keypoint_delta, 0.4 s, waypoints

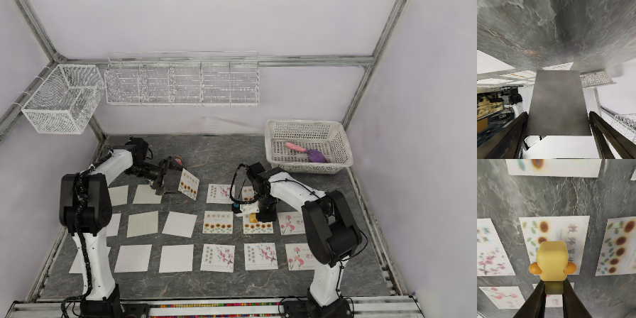R 100 842 408, 1 100 -1, -1 1 100, 19. L -211 776 525, 86 51 1, 9 -17 98, 88. Camera 883, 1 78 63, 100 -1 0

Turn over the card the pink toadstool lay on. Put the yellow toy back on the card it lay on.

R498520501498499509498499493 L503518500488520499512482504
